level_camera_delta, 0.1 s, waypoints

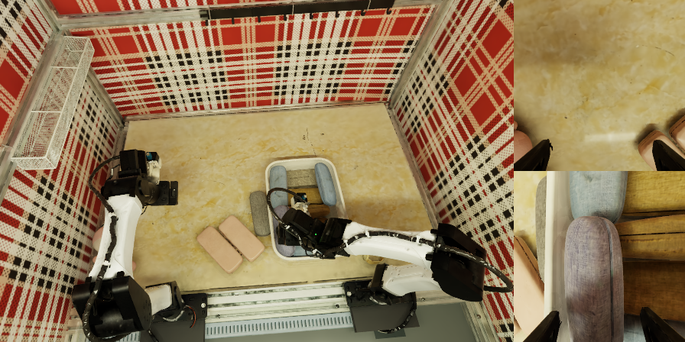R 82 895 311, -33 85 42, 94 31 11, 69. L -307 801 393, 0 92 40, 100 -1 2, 89. Camera 977, -2 86 51, 100 2 0

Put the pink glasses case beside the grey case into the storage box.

R506475499500499501499 L500500500500500500499
